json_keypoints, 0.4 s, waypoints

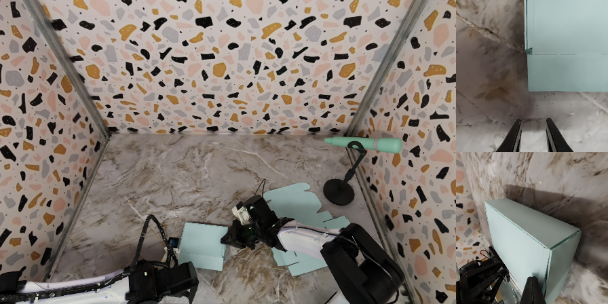R 224 -6 53, 1 77 -63, -3 -63 -77, 0. L 114 146 41, 38 -4 -92, -10 -100 0, 24. Camera -74 -29 859, 65 2 -76, 2 -100 -1
{"right": {"points": [222.6, -98.7, 128.6, 224.4, 0.5, 60.3, 223.8, -12.2, 44.8]}, "left": {"points": [68.8, 151.2, 151.7, 112.2, 124.5, 40.9, 116.3, 168.2, 40.7]}}

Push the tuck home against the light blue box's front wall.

{"right": {"points": [219.9, -100.7, 123.0, 220.6, -3.9, 51.4, 219.4, -17.1, 36.4]}, "left": {"points": [41.1, 135.8, 127.5, 121.9, 106.0, 41.0, 124.1, 149.6, 39.2]}}
